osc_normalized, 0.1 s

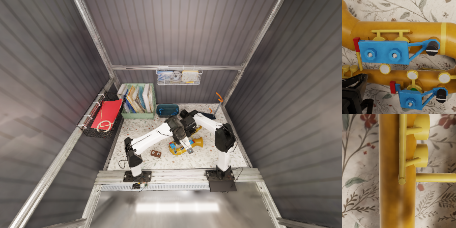R 310 -93 102, 0 1 -100, -86 -50 0, 50. L 179 -30 246, 13 -25 -96, -40 87 -29, 0. Camera -125 54 897, 63 0 -77, -1 -100 -1

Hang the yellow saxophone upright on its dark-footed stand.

[0.004, 0.005, -0.045, 0.003, -0.007, -0.011, -0.13, 0.000, 0.000, 0.000, 0.000, 0.000, 0.000, 1.00]
